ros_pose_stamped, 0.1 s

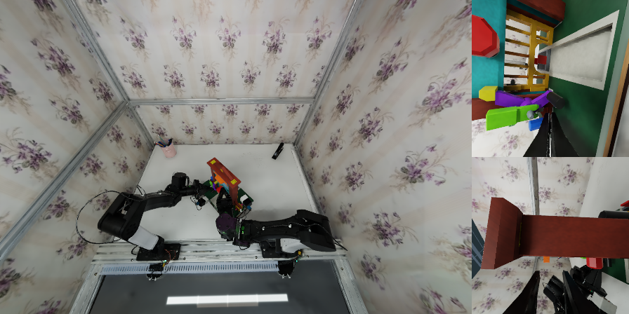R 202 -19 245, 99 15 -2, -1 -4 -100, 28. L 306 80 90, 32 -85 -43, -38 29 -88, 0. Camera -128 -71 883, 65 -1 -76, -2 -100 0
right_pose: {position: {x: 0.2019, y: -0.0193, z: 0.2450}, orientation: {x: -0.549, y: 0.454, z: -0.468, w: 0.523}}
right_gripper: {position: 0.0276}
left_pose: {position: {x: 0.3062, y: 0.0797, z: 0.0899}, orientation: {x: -0.259, y: 0.803, z: -0.535, w: 0.030}}
left_gripper: {position: 0.0000}

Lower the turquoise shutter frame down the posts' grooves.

right_pose: {position: {x: 0.2089, y: -0.0131, z: 0.2529}, orientation: {x: -0.537, y: 0.459, z: -0.464, w: 0.534}}
right_gripper: {position: 0.0283}
left_pose: {position: {x: 0.3062, y: 0.0797, z: 0.0899}, orientation: {x: -0.259, y: 0.803, z: -0.535, w: 0.029}}
